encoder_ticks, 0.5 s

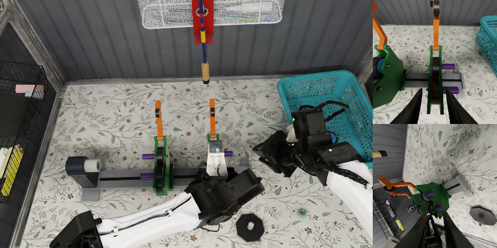R joints 12 83 65 -36 -25 63, 345 -149 186, 40 53 -75, -52 -54 -66, 30. L joints -62 108 83 -39 -43 -53, 308 -27 161, 76 3 -65, 3 -100 -2, 41. Camera -16 -7 924, 53 7 -85, 2 -100 -7
2182,2996,2786,1634,1769,2770,30,1345,3279,2992,1608,1557,1450,41

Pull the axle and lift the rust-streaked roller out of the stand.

2182,2996,2786,1634,1769,2770,30,1346,3291,2957,1664,1556,1452,41
